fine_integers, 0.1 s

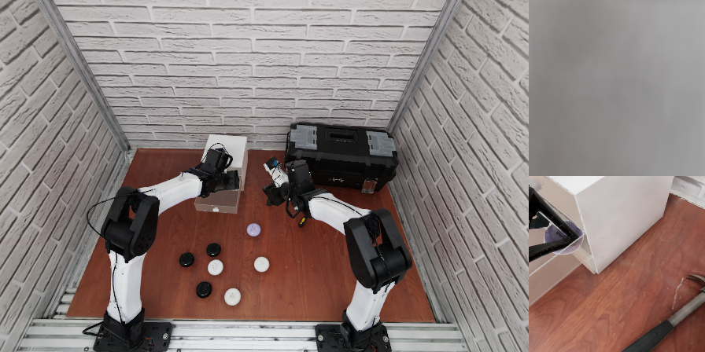R 444 -76 134, 61 53 -59, 64 -77 -2, 43. L 506 81 82, 61 -21 -77, -6 -97 22, 60. Camera -116 -48 884, 63 -1 -78, 1 -100 1
44391,-7636,13437,-23934,-8603,-12062,4300,50635,8078,8216,27584,150,9428,6017

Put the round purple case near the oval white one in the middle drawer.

41752,-6904,12086,-24567,-8607,-11509,4745,48828,8274,11210,27629,133,9354,5924
